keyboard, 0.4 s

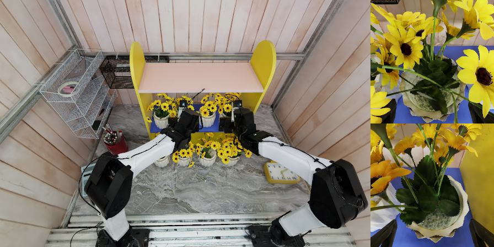R 225 597 515, -3 49 87, 100 -1 4, 94. L -7 590 509, -1 48 88, 100 -1 2, 93. Camera 802, 0 77 64, 100 0 0

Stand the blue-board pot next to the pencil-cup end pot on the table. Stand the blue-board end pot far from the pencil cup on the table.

R> a1 f1 w25 L> f1 w26
